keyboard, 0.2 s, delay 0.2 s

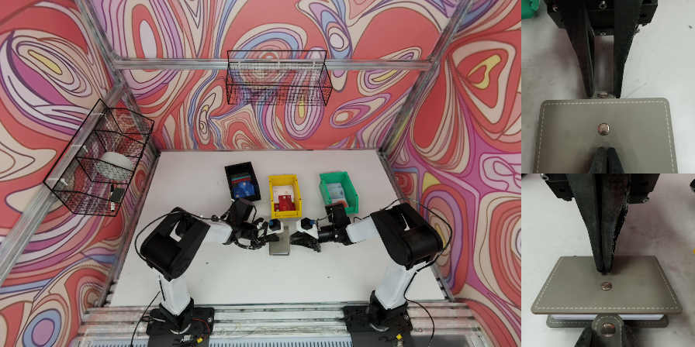R 125 851 387, -92 40 1, 1 2 100, 22. L 55 842 385, 84 55 2, -2 5 -100, 0. Camera 878, 0 77 64, 100 0 0

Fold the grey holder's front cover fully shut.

R> d3 w1 j1 x1 L> a6 w1 l1
